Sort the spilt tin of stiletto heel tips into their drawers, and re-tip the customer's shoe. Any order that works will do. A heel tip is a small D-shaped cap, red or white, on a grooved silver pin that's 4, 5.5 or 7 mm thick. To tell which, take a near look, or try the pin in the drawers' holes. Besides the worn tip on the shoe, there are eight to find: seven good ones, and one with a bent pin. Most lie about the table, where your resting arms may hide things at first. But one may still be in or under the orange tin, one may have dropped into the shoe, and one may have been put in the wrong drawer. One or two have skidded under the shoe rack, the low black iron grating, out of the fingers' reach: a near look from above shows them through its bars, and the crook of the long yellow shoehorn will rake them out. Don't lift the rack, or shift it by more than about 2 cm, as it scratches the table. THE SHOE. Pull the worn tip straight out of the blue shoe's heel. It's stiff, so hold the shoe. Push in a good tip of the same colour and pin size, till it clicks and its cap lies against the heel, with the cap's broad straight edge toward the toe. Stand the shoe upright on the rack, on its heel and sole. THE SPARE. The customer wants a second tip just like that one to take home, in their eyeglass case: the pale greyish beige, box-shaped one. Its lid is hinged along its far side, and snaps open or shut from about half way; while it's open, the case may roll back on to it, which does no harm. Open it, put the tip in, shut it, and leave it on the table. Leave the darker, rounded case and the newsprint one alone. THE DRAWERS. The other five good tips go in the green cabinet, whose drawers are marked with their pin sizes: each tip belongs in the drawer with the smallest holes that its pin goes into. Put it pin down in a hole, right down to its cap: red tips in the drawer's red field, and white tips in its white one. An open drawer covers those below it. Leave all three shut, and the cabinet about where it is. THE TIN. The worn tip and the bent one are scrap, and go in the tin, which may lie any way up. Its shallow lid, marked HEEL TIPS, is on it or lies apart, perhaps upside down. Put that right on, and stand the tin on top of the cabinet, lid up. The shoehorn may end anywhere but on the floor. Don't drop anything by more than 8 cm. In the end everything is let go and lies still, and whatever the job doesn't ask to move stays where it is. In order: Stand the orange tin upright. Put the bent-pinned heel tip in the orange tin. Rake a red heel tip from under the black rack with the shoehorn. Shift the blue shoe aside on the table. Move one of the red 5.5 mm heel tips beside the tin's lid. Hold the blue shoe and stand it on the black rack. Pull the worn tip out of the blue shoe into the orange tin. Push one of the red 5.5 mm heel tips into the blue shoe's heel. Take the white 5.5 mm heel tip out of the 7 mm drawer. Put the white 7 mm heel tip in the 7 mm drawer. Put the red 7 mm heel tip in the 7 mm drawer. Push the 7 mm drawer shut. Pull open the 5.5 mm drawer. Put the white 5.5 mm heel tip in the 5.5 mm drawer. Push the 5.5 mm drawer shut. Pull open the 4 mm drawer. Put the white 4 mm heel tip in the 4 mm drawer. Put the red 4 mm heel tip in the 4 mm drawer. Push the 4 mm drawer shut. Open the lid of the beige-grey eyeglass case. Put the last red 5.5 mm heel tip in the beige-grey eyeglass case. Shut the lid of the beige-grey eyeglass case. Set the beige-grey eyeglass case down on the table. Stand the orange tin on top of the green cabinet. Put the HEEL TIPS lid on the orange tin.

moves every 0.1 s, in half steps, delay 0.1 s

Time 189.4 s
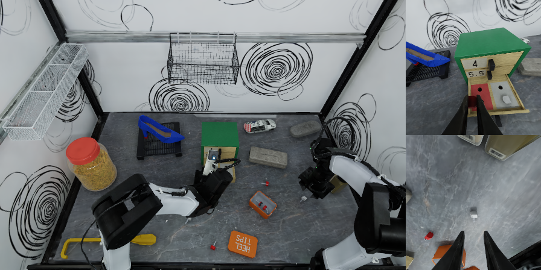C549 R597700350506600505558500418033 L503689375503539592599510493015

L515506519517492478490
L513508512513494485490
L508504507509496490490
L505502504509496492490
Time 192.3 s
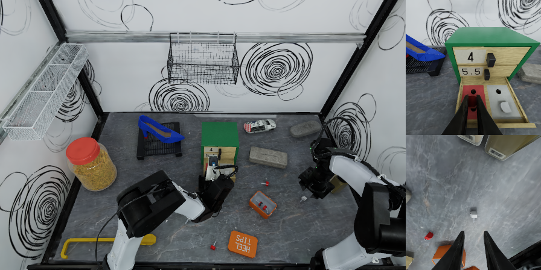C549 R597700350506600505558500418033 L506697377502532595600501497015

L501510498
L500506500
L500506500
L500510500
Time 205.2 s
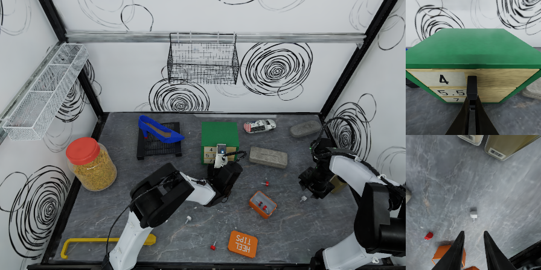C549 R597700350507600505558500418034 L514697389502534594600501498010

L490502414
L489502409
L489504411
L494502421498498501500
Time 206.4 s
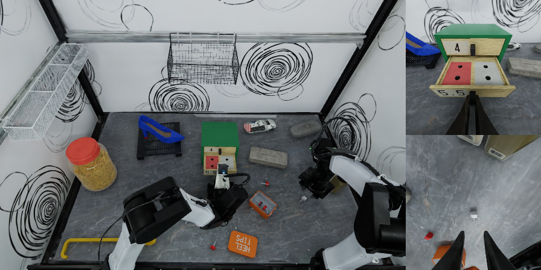C549 R597700350507600505558500418034 L514697369502533594600501498010

L499500496
hold
hold
hold
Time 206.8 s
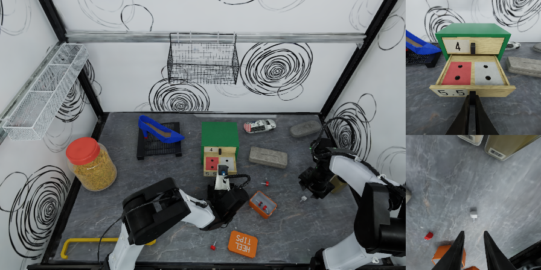C549 R597700350507600505558500418034 L514697368502534594600500498010

hold
L499500502499500502521
L499500502499500502521
L499498504502498501513
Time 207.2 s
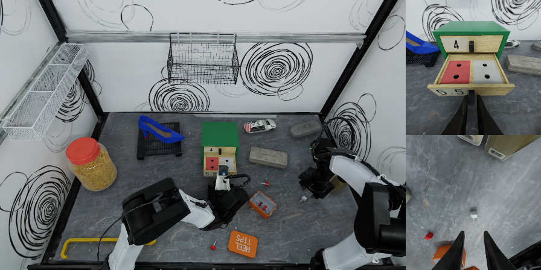C549 R597700350507600505558500418034 L514698367503536593600502496029

L496490507505496497500
L498490508505496497500
L498490508505496497500
L484484485502492501505
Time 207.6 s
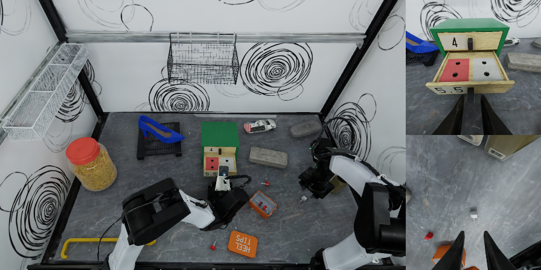C549 R597700350507600505558500418034 L514698367503537593600502496030

L472480461501490504505
L443478425494494513500
L417480399488498519500
L385488381473504534500
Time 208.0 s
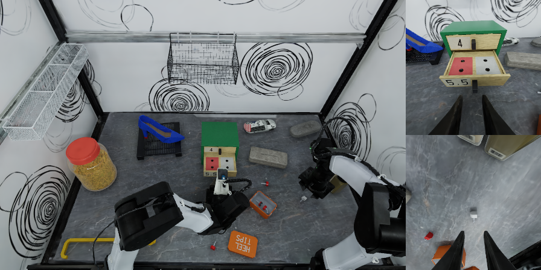C549 R597700350507600505558500418034 L511695360503538593600504495034

L368496374460508544500
L363496370442516554500
L364502368428524560500
L381508382419530557500
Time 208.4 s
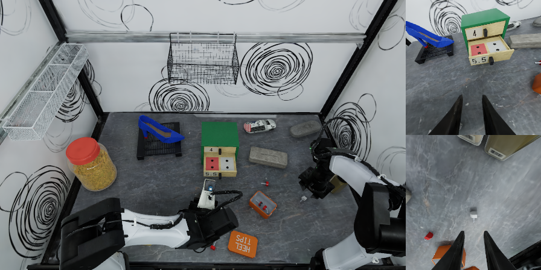C549 R597700350507600505558500418034 L496688341504552585598516486034

L400512393413532554500
L428510410412532545500
L444506421412530537500
L455508433412528528500
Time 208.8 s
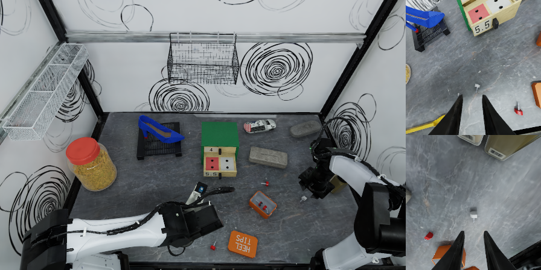C549 R597700350507600505558500418034 L484685328502583556589524461034

L462508439412526522500
L476514455413522514500
L485522464414520510500
L500538487423512507500
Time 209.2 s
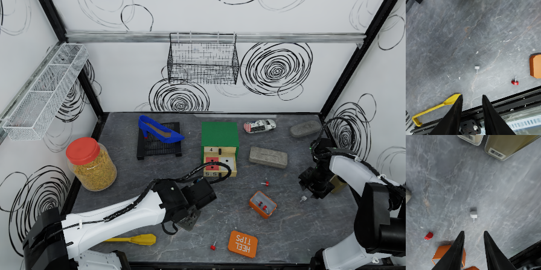C549 R597700350507600505558500418034 L481685326499597526585514450034

L513548506432506503500
L516550515453502503500
L513548519471498506500
L508526507484498504500
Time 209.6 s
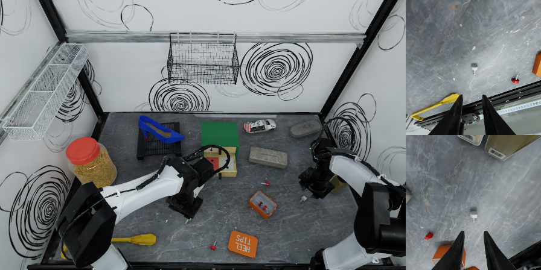C549 R597700350507600505558500418034 L481694330496600498585503448034

L508510500491500502500
L505500497492500500500
L504500495494500500500
L502500494494498500500
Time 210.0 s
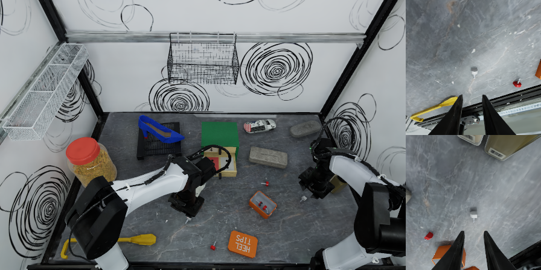C549 R597700350507600505558500418034 L482696331495600495585502448034

L500500494491498502500
L500500494493498502500
L498502493493498502500
L494502492
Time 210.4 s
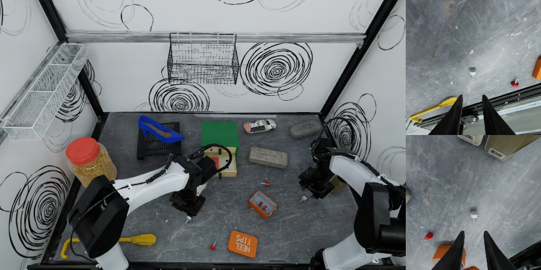C549 R597700350507600505558500418034 L483696331496600494585501448034

L493502494
L495500496
hold
hold
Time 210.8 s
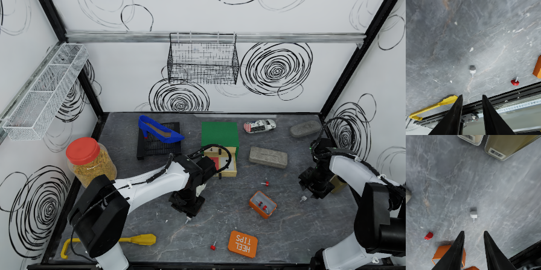C549 R597700350507600505558500418034 L483696331495600492585500448034

hold
hold
L495510494487502509500
L491520487472502517500
L494528492465502521500
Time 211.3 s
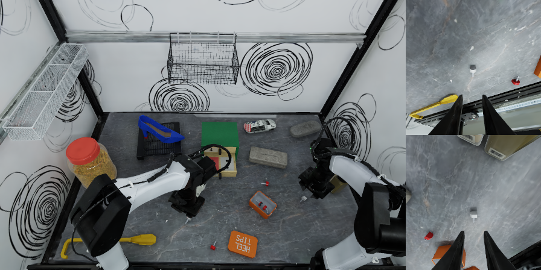C549 R597700350507600505558500418034 L482696330493599489586501448034

L495530494463502520500
L501532502471502514500
L506534508476502512500
L507540510486502506500
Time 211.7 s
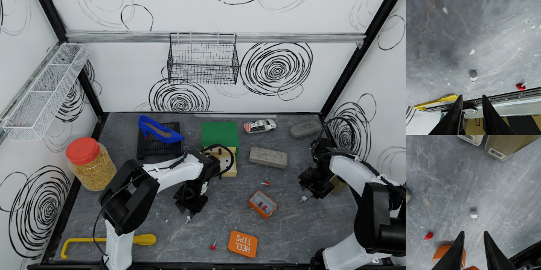C549 R597700350507600505558500418034 L483703332483595473586501449034

L509546513493502502500
L504542507
L506538508
L501528502498502499500
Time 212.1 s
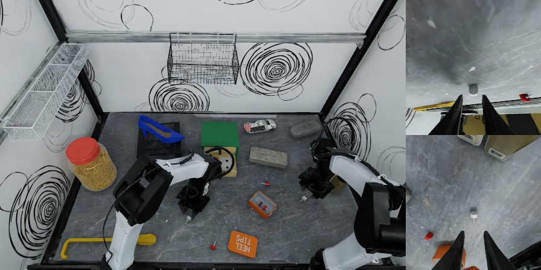C549 R597700350507600505558500418034 L484710334481593469586501449034

L497524497
L493518494
L496512493
L494508492
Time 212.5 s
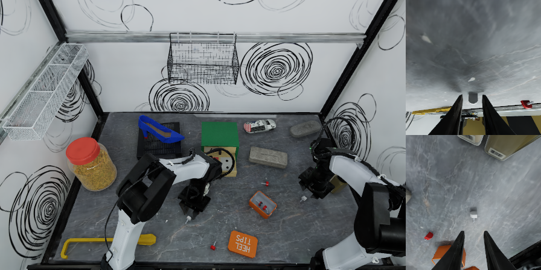C549 R597700350507600505558500418034 L485712335481593469586500449034

L493508490
L493508490
L493508490
L494506492
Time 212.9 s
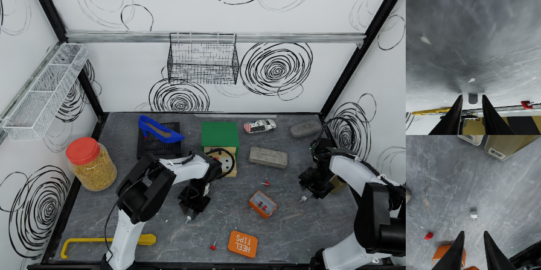C549 R597700350507600505558500418034 L485713335481593469586500449034

L495504494
L499502498
hold
hold
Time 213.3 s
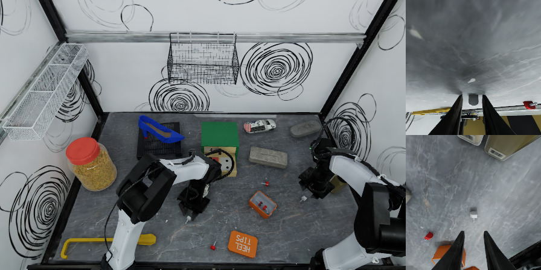C549 R597700350507600505558500418034 L484713334481593468586500448034

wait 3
L500500500499500502466
L500500500499500502466
L500500500499500502486
L500498500499500502487
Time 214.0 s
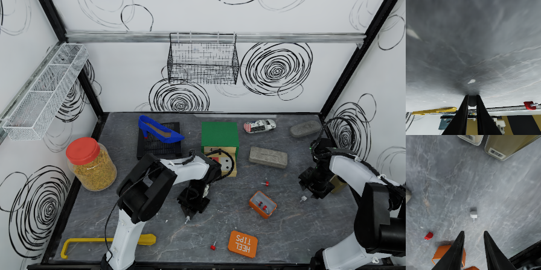C549 R597700350507600505558500418034 L484713334480593468586500448015

L500500500499500502487
L491472495498500506490
L482444491497500510490
L478414498514500508490
L479390506534502504490
L501374538566500496490
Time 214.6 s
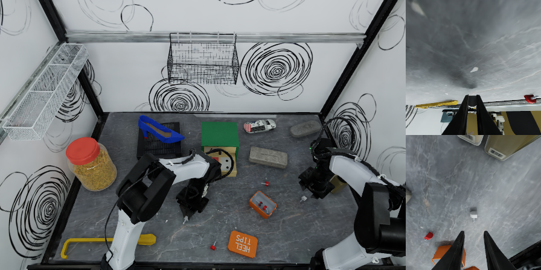C549 R597700350507600505558500418034 L482708333477592467585503448015

L522372561586500492490
L541390579595496488490
L557406596599492483490
L574410611602486474490
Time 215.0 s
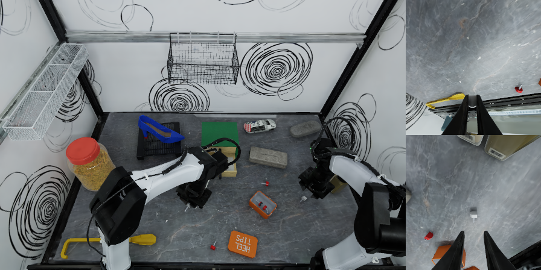C549 R597700350507600505558500418034 L486691339481598502584517449015

L584404618604482466490
L589398622604478458490
L592394621604476451490
L588400613599472448490
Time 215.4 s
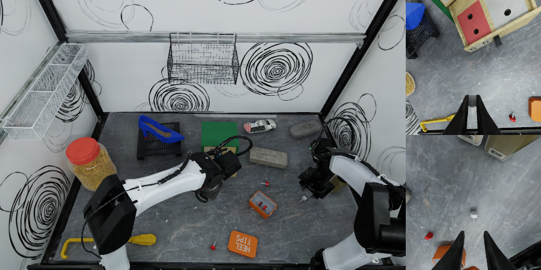C549 R597700350507600505558500418034 L497683351490590542588527461015

L581406607594470444490
L577414600585470444490
L575420593580470442490
L571438585570472446490
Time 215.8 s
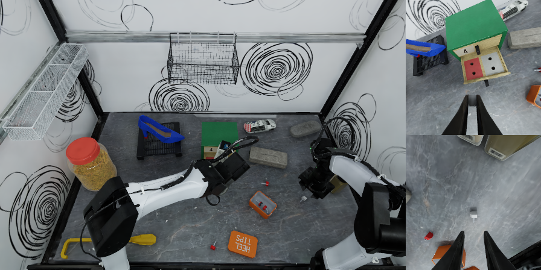C549 R597700350507600505558500418034 L508676364500570572596521479015

L565456577563472450490
L553476568552476457490
L547486560545478461490
L533496543532484468490
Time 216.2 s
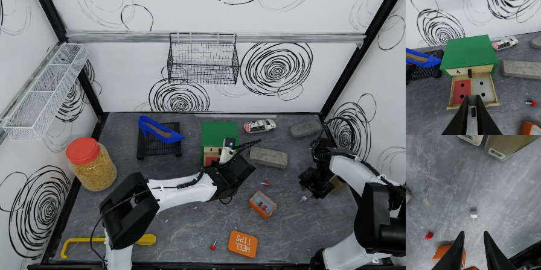C549 R597700350507600505558500418034 L517678374502552586599509492015

L525506530524488476490
L516506517518492480490
L512508510515492486490
L505506504512494489490
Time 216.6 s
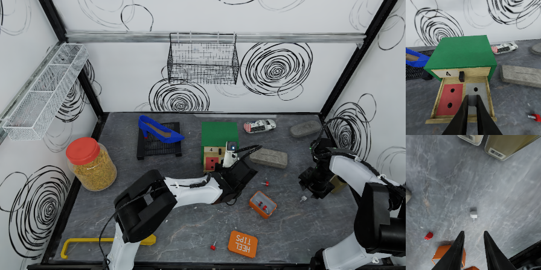C549 R597700350507600505558500418034 L520684378502547588600505495015

L504502501511494491490
L502490501512494489490
L505482504512494487490
L505476506512494487490
